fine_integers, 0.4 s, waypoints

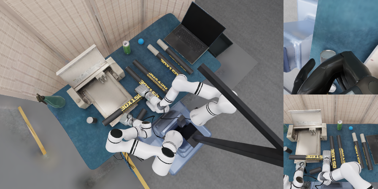R 371 60 75, -14 49 -86, 99 0 -16, 47, tips -27 92 121, -37 132 138, -36 83 85, -46 84 66, -63 80 59. L 265 233 82, -35 -28 -89, 87 26 -42, 69, tips 8 83 128, 21 142 144, 23 80 81, 36 84 68, 53 80 60. Camera 188 199 1258, 15 -13 -98, -65 -76 0
37107,5989,7528,-19100,-18301,-3447,4738,-2676,9216,12104,-3736,13165,13841,-3637,8341,8472,-4625,8427,6598,-6297,8013,5875,26491,23315,8247,-17067,-23949,6752,6893,822,8336,12818,2063,14171,14424,2266,8005,8098,3574,8375,6762,5286,8025,6042

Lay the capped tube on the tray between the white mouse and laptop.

37312,4588,10927,-20188,-16416,-3514,2332,-2699,9142,12174,-3736,13151,13839,-3633,8341,8465,-4625,8427,6598,-6297,8013,5875,26497,23301,8224,-17046,-23957,6746,6732,815,8399,12768,2063,14178,14424,2266,8005,8097,3574,8375,6762,5286,8025,6042
